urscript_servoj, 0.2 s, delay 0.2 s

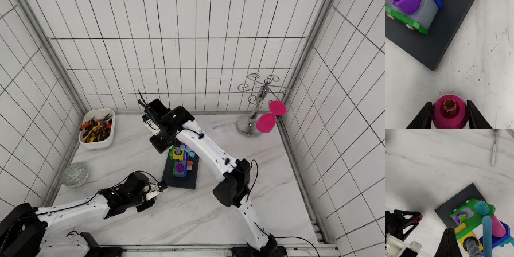R joints 45 129 144 -81 0 0, 353 60 235, 29 30 -91, 71 -70 0, 0. L joints -42 73 28 -11 -4 29, 228 113 50, 45 -33 -83, -86 -40 -32, 41. Camera -126 -65 893, 65 0 -76, 0 -100 -1
servoj([0.7912, 2.2537, 2.5108, -1.4066, -0.0023, 0.0054]) # right
rq_move(255) # right
servoj([-0.7247, 1.2807, 0.4900, -0.1871, -0.0674, 0.5039]) # left
rq_move(142) # left

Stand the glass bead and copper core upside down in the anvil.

servoj([-0.8164, 1.2816, 0.2914, 0.3435, -0.2286, 0.2091]) # left
rq_move(255) # left
